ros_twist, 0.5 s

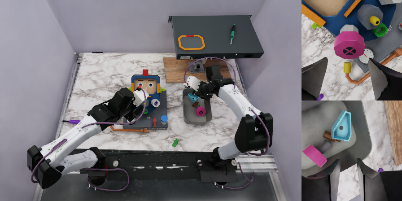R 349 -257 122, 42 22 -88, 88 -35 33, 30. L 241 140 193, 67 -33 -67, -66 -67 -34, 75. Camera -164 42 956, 49 -1 -87, -1 -100 1

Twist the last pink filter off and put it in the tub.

right_twist: {linear: {x: -0.002, y: -0.002, z: -0.001}, angular: {x: 0.00, y: 0.01, z: 0.00}}
right_gripper: {position: 0.031}
left_twist: {linear: {x: 0.017, y: -0.008, z: -0.022}, angular: {x: 0.01, y: -0.02, z: -0.01}}
left_gripper: {position: 0.076}
